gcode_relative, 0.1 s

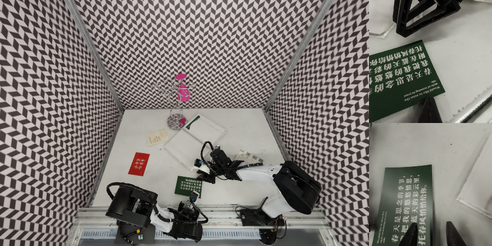R 190 -4 49, 3 73 -68, 98 -16 -14, 32. L 75 19 15, 74 -46 -49, -51 -86 4, 0. Camera -108 61 881, 63 1 -78, 0 -100 -1

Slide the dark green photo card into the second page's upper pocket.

T1 G91 G1 X0.0 Y0.0 Z0.0 A0.0 B0.0 C0.0 S31.9
